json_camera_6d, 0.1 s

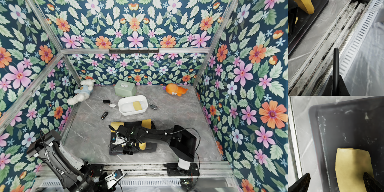R -111 335 795, -30 59 75, 5 -77 63, 88. L -143 463 652, 57 22 79, 51 66 -55, 9. Camera 889, -1 -63 -78
{"right": {"position": [-0.111, 0.335, 0.795], "rotation": [-0.953, -0.228, -0.199, 0.054, -0.775, 0.630], "gripper": 0.088}, "left": {"position": [-0.143, 0.463, 0.652], "rotation": [0.645, -0.716, -0.266, 0.506, 0.662, -0.553], "gripper": 0.009}}

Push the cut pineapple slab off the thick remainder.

{"right": {"position": [-0.105, 0.343, 0.806], "rotation": [-0.961, -0.215, -0.172, 0.061, -0.776, 0.628], "gripper": 0.088}, "left": {"position": [-0.143, 0.463, 0.652], "rotation": [0.645, -0.716, -0.266, 0.506, 0.662, -0.553], "gripper": 0.001}}
